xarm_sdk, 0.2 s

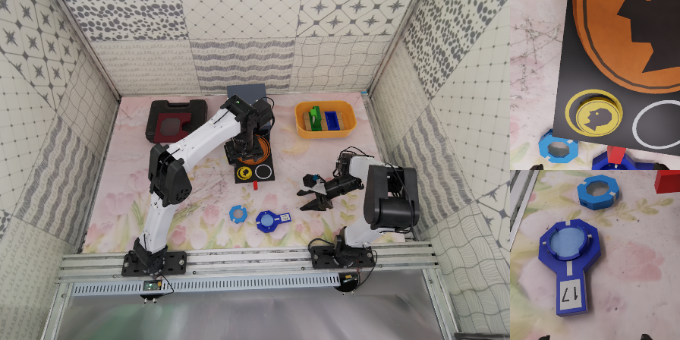R 174 -188 78, -11 82 -56, 99 6 -11, 50. L 291 5 155, 0 0 -100, 25 -97 0, 67. Camera -187 -10 941, 49 -2 -87, -4 -100 0
right.set_servo_cartesian([173.8, -188.0, 77.9, -169.1, -55.1, 84.5])
right.set_gripper_position(469)
left.set_servo_cartesian([291.4, 4.8, 154.8, 180.0, 0.0, 14.3])
left.set_gripper_position(631)

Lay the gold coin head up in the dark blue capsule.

right.set_servo_cartesian([154.3, -177.6, 77.8, -166.5, -59.0, 85.2])
right.set_gripper_position(471)
left.set_servo_cartesian([291.6, 5.1, 155.0, 180.0, 0.0, 14.3])
left.set_gripper_position(626)
